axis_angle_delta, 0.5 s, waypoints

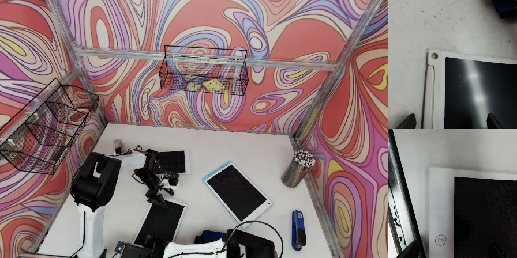R 76 145 32, 31 33 -89, 95 -21 25, 68. L 284 109 28, -34 -62 -71, -94 21 26, 66. Camera -86 -20 856, 70 4 -71, 8 -100 2

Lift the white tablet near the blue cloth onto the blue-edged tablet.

right position: 0.0 -0.2 -1.8; rotation: -0.97 -0.22 -0.04 0.6; gripper: 6.9
left position: -0.1 0.1 -1.3; rotation: 0.69 -0.73 -0.02 0.2; gripper: 6.7
